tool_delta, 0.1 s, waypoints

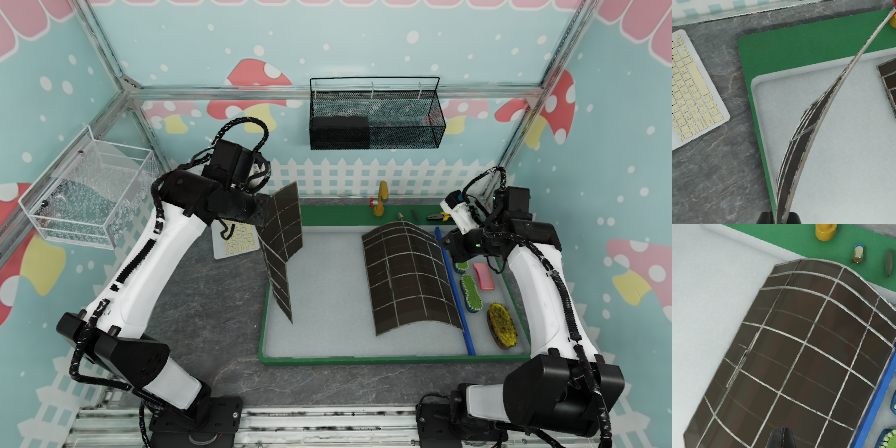R 270 618 458, -40 75 52, 87 12 49, 0. L -169 545 489, 15 80 58, 97 -1 -24, 4. Camera 878, 1 77 64, 100 -2 0

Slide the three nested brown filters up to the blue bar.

R511502449519512510500 L495502511501501499496
